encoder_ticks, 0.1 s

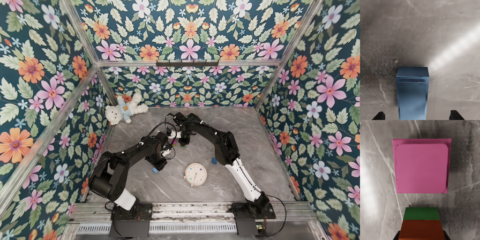R joints 41 147 135 -71 -5 -40, 389 42 36, 1 14 -99, 99 -17 -1, 31. L joints -26 90 53 -53 1 14, 228 193 51, -1 0 -100, -65 -76 1, 60. Camera -118 62 886, 64 0 -77, -1 -100 0
2511,3723,3582,1238,1989,1595,31,1758,3075,2653,1449,2055,2210,60

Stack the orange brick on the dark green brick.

2510,3729,3584,1237,1993,1595,0,1758,3075,2653,1449,2055,2210,60
